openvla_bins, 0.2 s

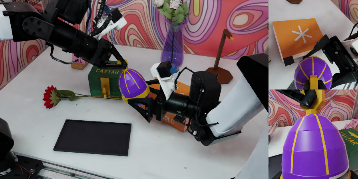R 13 11 639, -89 -24 38, 45 -55 70, 80. L -35 -67 598, 78 34 53, 47 25 -85, 8. Camera 566, 0 -77 -64

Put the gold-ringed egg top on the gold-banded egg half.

128 128 128 128 128 128 110 128 128 128 128 128 128 0
